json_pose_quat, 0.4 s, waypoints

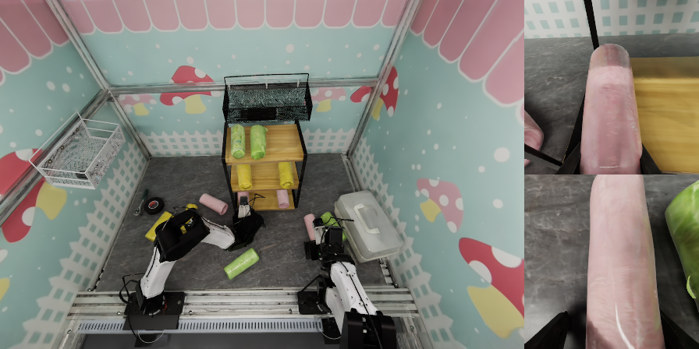R 210 -298 15, 57 11 -81, 17 -99 -2, 79. L 376 5 34, 94 12 -33, 10 -99 -6, 39. Camera -143 -94 893, 64 1 -77, 0 -100 -2
{"right": {"position": [0.210, -0.298, 0.015], "rotation": [0.033, -0.949, -0.078, -0.304], "gripper": 0.079}, "left": {"position": [0.376, 0.005, 0.034], "rotation": [0.055, -0.814, -0.022, -0.578], "gripper": 0.039}}

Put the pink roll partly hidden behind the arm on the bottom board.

{"right": {"position": [0.218, -0.302, 0.018], "rotation": [0.023, -0.945, -0.067, -0.318], "gripper": 0.039}, "left": {"position": [0.391, -0.011, 0.037], "rotation": [0.020, -0.814, -0.015, -0.580], "gripper": 0.000}}
